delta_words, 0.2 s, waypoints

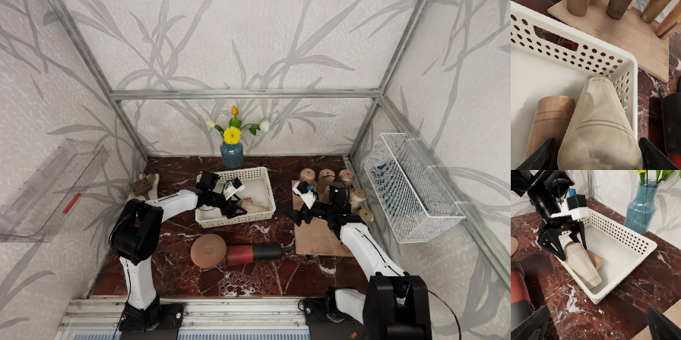R 126 682 416, -78 38 50, 55 1 84, 93. L -68 786 462, 81 58 9, 33 -32 -89, 78. Camera 878, -1 76 65, 100 1 0

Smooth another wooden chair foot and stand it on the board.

R open 1 L right 2 down 6 near 4 tipnear 1 close 1
